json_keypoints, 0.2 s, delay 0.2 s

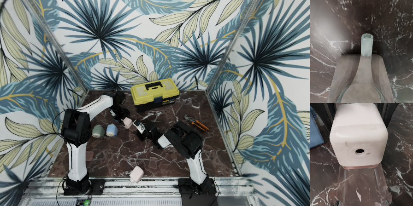R 333 54 24, 50 74 -45, 83 -56 0, 47. L 379 130 58, -13 -27 -95, 86 -51 2, 53. Camera -42 -63 801, 62 -2 -78, -1 -100 1
{"right": {"points": [273.2, -35.1, 77.9, 305.3, 72.5, 23.9, 361.2, 34.7, 23.8]}, "left": {"points": [395.1, 162.8, 172.8, 410.8, 111.8, 59.2, 347.6, 148.8, 57.5]}}

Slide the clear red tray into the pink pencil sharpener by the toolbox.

{"right": {"points": [286.2, -17.6, 71.9, 337.3, 78.0, 19.1, 356.8, 64.7, 19.1]}, "left": {"points": [394.8, 166.7, 171.4, 392.8, 128.1, 56.6, 364.5, 144.5, 56.2]}}
